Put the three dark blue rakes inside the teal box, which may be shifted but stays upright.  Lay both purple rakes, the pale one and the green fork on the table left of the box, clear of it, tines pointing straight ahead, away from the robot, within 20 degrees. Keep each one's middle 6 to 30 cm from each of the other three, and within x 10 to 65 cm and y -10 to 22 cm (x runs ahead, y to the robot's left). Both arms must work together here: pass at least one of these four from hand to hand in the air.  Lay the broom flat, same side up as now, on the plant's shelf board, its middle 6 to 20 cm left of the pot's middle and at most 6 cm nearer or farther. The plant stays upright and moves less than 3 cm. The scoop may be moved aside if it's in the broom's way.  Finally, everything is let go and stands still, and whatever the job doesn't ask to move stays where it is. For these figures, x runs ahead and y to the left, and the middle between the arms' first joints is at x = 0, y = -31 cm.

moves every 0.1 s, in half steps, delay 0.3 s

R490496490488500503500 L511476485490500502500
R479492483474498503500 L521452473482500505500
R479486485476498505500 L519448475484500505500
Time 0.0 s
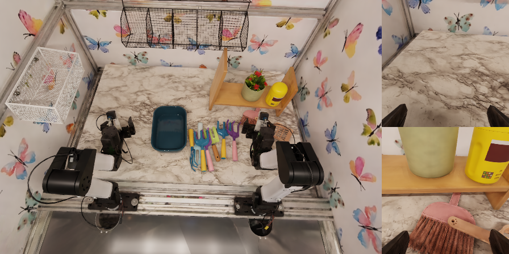C561 R583707375517530594599494484093 L421704374489529595599499512094

R477486485470500505500 L531474469472496507500
R477508475456502506500 L542522458452494510500
R479516475460502504500 L538538460454494510500
R483510473464502504500 L534522460464490510500
R487514471462504504500 L534520460466486512500
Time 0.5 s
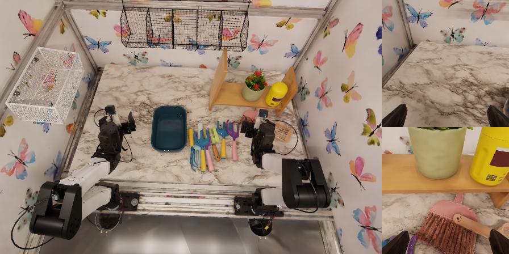C561 R580703374515537592599495486093 L425690372490526596599499510094

R483506471462502504500 L554516460466488512500
R481494475466502504500 L556510461469486513500
R481492473466502504500 L550512460469484513500
R483498471466502504500 L546516460469482515500
R483500469466502504493 L546512458469482515500
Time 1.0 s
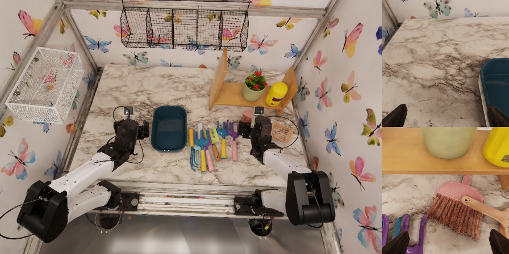C561 R575704370512558580599495489093 L442693364493549587600507504094

R481500469466502504493 L546512460471484515500
R481500469466502504495 L544510458473484515500
R479502471466502504492 L546510458473486515500
R481510469464502504492 L548508458473486515500
R479512469464502504500 L548506458473488517500
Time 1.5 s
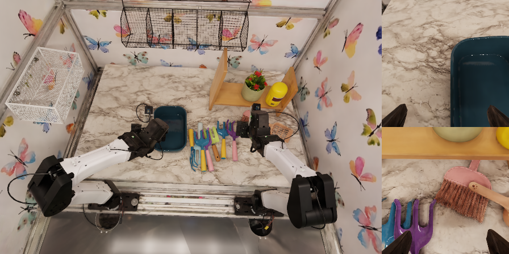C561 R571703366510572569599496490087 L458695359489563576599514503094

R479512467464500506491 L548510456471488517492
R477510469464500506491 L548514454469490517492
R475510469464500506495 L548516452469490517495
R473512469464498506488 L548518450469492517487
R472514465464498506489 L550520448467494518487
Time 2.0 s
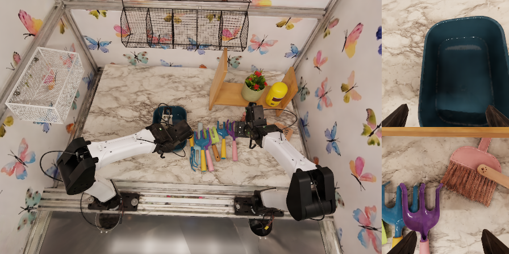C561 R567704362508585552600496491073 L476695353483575564598520503089

R474514465464498506494 L548522448467494518493
R474514465464498506488 L548524448467494520482
R475514467464498508488 L548524446467494521483
R475512467466500508494 L542524448469496521491
R481508471474500505500 L518518457475496519500
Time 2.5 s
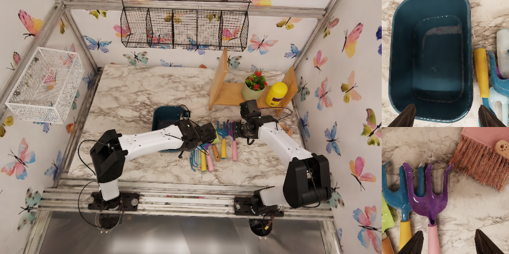C561 R563707358505594534600497492058 L492698346480584550597523500070

R483504475476500503489 L506516460477496519483
R485502477478498503489 L502510466479496519483
R485502481480498503494 L509510470481498519490
R485502481482498503500 L505514470483498519500
R487500481484498503500 L495514470485498519500
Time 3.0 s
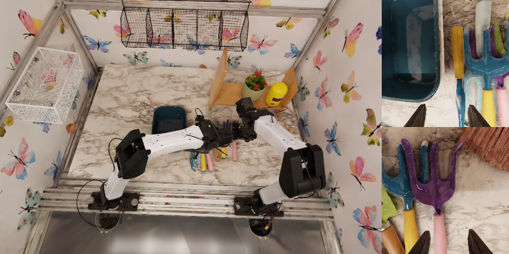C561 R560710355503598519600498493042 L504701340476590537596526497046

R487498485486500503500 L491510474487498519500
R489498484486500503500 L491508478489498517500
R489498486488498503500 L493508480489498517500
R489500484488498503500 L493510480489498517500
R489498486488498501500 L491510478489500517500
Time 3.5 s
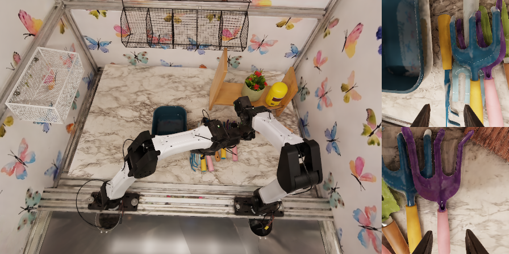C561 R558711354502599513600499493039 L509703337475592531596528495041

R491496488490498500500 L485510481491500516500
R492496490492498500500 L479508483493500516500
R496496490492500500500 L477506487495500516500
R496496490492500500500 L479506489497500516500
R496496490494500500500 L480506491497500514500
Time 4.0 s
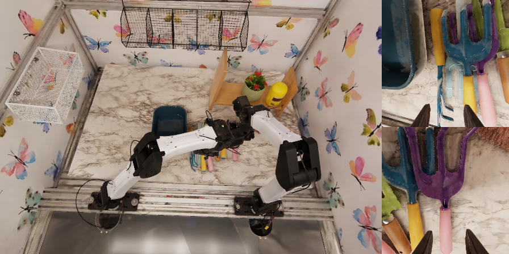C561 R557711353501600509600500493039 L512703336474593527596529494041

R496496492 L480506491497500514500
R498498492 L482506493497498512500
R500498496 L486504495498498510500
L492500496
L496498498
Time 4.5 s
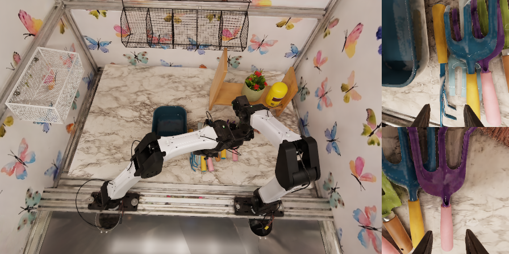C561 R557711352501600507600500493039 L511704335472592526595531494041

L496496500
L498496502
L498496502
L498496502
L496498502
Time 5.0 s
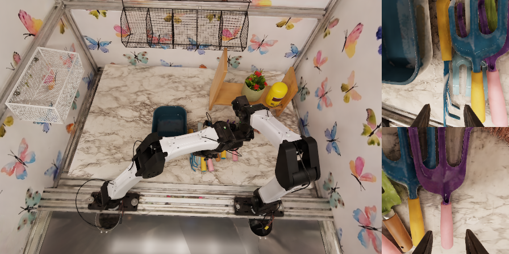C561 R557711351501600506600500493039 L510704334468591525594535494041

L494500500
L496500500
L496500500
L496500500
R500526496 L482522501500502502500
R499552488500498500500 L468544499500504502500
R501572484 L470558505
R501578486 L495546518505504484500
R498566496 L517528529509502476500
